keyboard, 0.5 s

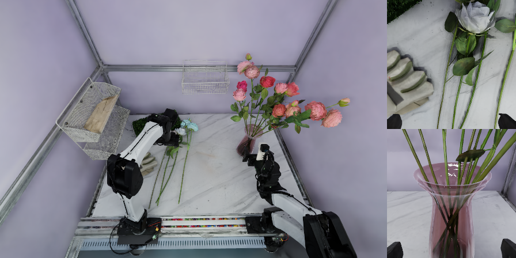R 332 721 453, -1 11 99, 100 0 1, 93. L -149 718 483, -12 96 24, 99 13 -2, 93. Camera 888, 0 78 63, 100 -1 0

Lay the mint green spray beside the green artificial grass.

R> a1
